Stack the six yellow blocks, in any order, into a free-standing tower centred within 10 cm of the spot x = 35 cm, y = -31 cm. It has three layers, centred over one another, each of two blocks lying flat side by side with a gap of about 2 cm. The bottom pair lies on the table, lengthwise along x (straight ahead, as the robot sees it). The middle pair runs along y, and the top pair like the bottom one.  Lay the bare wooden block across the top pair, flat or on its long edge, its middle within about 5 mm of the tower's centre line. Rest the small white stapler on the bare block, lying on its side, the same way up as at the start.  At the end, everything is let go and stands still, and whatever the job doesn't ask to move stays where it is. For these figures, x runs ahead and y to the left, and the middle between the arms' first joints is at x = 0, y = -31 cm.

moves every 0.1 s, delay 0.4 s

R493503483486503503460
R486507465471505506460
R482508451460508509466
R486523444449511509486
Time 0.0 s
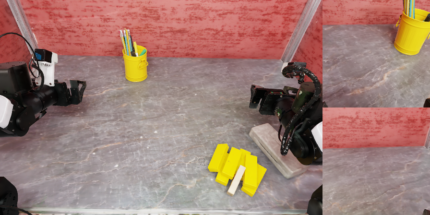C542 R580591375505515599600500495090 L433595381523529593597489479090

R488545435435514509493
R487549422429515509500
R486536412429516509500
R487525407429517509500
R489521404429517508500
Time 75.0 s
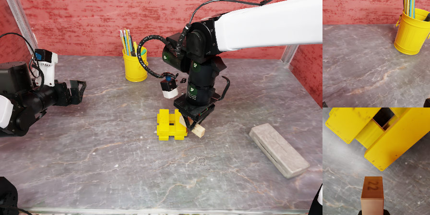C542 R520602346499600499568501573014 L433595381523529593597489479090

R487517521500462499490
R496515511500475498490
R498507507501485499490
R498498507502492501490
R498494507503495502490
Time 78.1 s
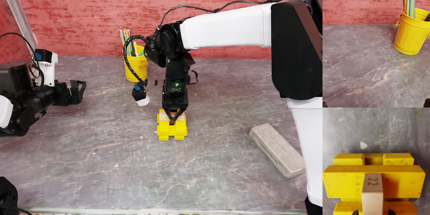C542 R509610361500600500501500600025 L433595381523529593597489479090

R500480500
R500469500
R499459502
R504461499501507501500
R511466494500514500500
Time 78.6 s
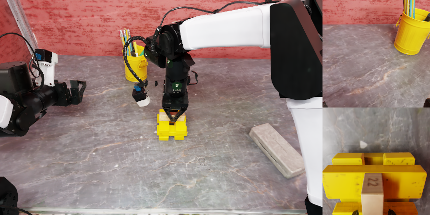C542 R510610360501600499501501600025 L433595381523529593597489479090

R534477482499527500537
R553479476501538501537
R567480472503546502520
R563479478507550504500
R557484482508550504500
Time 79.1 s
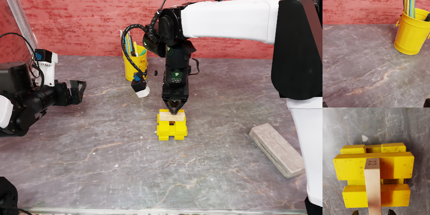C542 R510602360502600498508502600033 L433595381523529593597489479090

R556490482507550504500
R557493481507550503500
R557494480506550503500
R557493480507549502500
R558494480506549502500
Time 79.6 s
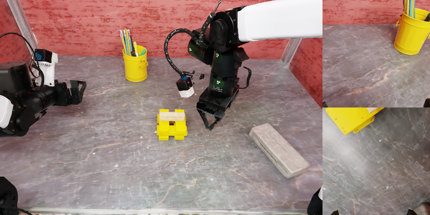C542 R538600347503600495560502580061 L433595381523529593597489479090

R559495478506548501500
R559497477505548501500
R559497476505547501500
R560498476504546500500
R560498475503544500500
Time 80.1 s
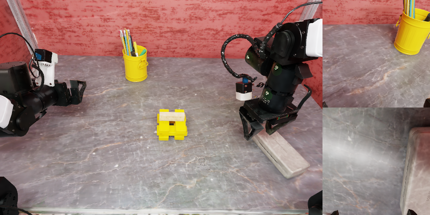C542 R565601336501600496597500526061 L433595381523529593597489479090

R560499474503543500500
R559500473503542500500
R559500474503541499500
R552504480504532498500
R545510486503524498500
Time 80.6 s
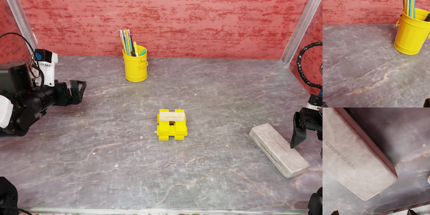C542 R592602325500600498591499460061 L433595381523529593597489479090

R529506497504512498500
R516501503504504497500
R508496506504499497500
R505495506504498497500
R503495505504498498500
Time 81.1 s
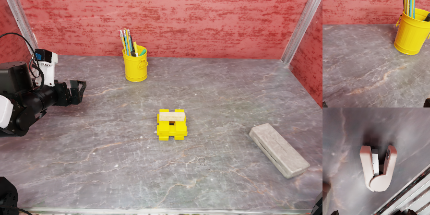C542 R613606314497600497558499419061 L433595381523529593597489479090

R503495505503498498500
R503495504503498498500
R502495503503498498500
R502495503502499498500
R502496502
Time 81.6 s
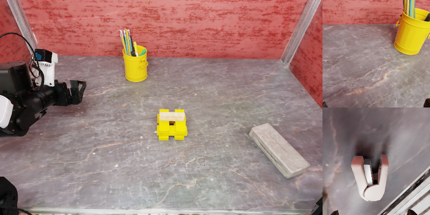C542 R615607314498600498556499417061 L433595381523529593597489479090

R502498501
R502499501
R502499501
hold
hold
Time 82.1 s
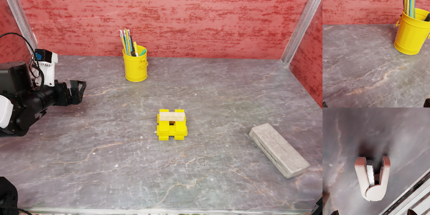C542 R616606315500600500558500418061 L433595381523529593597489479090

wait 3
R497508499
R495516498
R494527497
R493536495
R495537497
R498535499
R499527501
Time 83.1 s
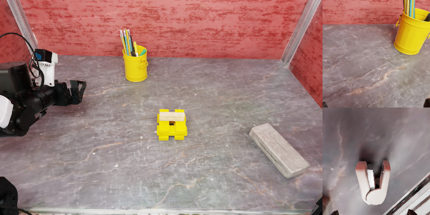C542 R616607315501600501558500418061 L433595381523529593597489479090

R499522501
R498514500
R496511498
R494508497
R492508495
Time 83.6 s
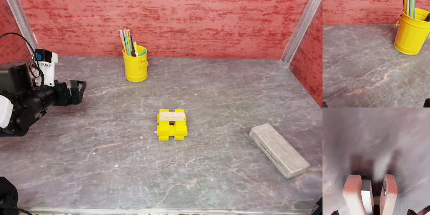C542 R616618314500600500558500419061 L433595381523529593597489479090

R491508494498502503500
R491508494498502503500
R492506495498501502500
R495504497
R498502499500500501466
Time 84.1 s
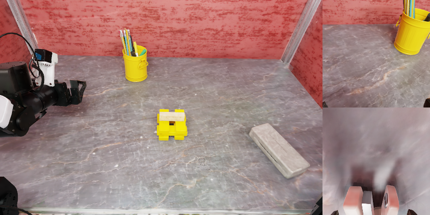C542 R617619315502600502558500419061 L433595381523529593597489479090

R500500500500501500466
R501500500500501500481
R500500500500500500495
R500500499500500500495
R500500500500500500495
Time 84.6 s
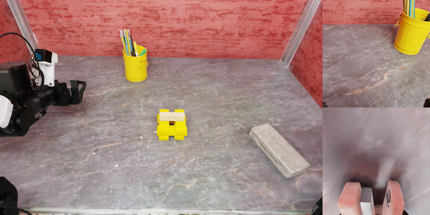C542 R615621314500600500557500418039 L433595381523529593597489479090

R500490500500500500505
R500480500
R500469500
R503459502
R498461505502493498500
R490467504501486500500
R467474510499482501500
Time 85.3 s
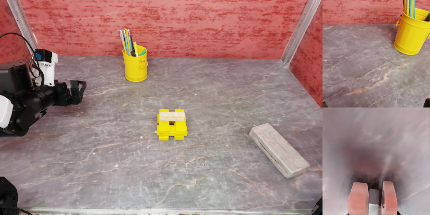C542 R614620313499600499557500418033 L433595381523529593597489479090

R449475519499480501500
R438475525500481500500
R437475525501487499500
R438475525501491499500
R439475526501493499500
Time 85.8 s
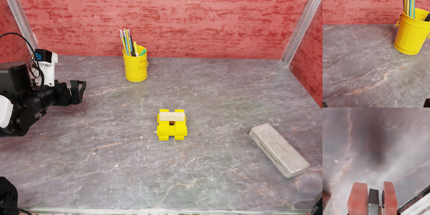C542 R609609317499600500567500426033 L433595381523529593597489479090

R440475527501494499500
R440477527501495500500
R439480527501494500500
R438481528501494500500
R437484529501492500500
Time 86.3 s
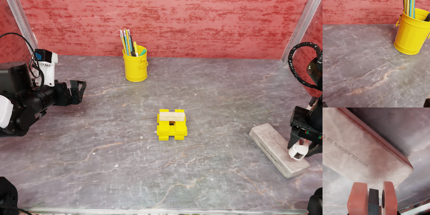C542 R581602328499600500587501450033 L433595381523529593597489479090

R436486530501491500500
R436490529501490500500
R436492529501489500500
R436494529501488500500
R436495529501488500500
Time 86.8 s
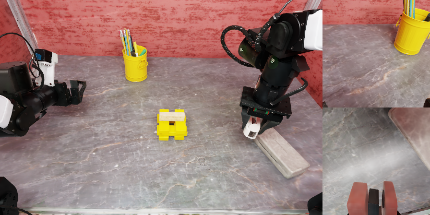C542 R554597340499600499594500466033 L433595381523529593597489479090

R436495528501487500500
R436496527501486500500
R449506520500488500500
R463516514500490499500
R484514505499493498500
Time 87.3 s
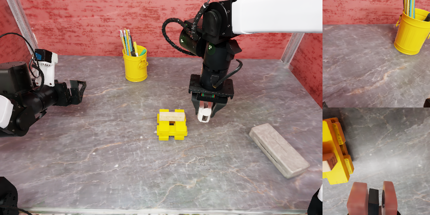C542 R526596352499600499599500484033 L433595381523529593597489479090

R494505504500495499500
R496496504501497500500
R496492505502497501500
R497492504502497501500
R498495503501497500500
